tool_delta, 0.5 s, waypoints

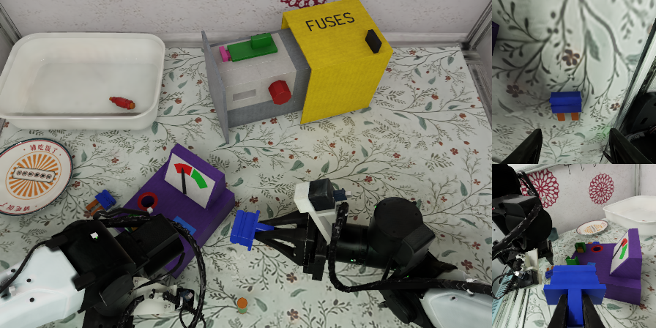R 31 545 189, -98 10 18, 20 28 94, 12. L -207 651 98, -20 98 -3, 0 -3 -100, 62. Camera 708, 0 87 49, 100 0 0

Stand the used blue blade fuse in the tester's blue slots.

R500500500500500500488 L512494505502484499501
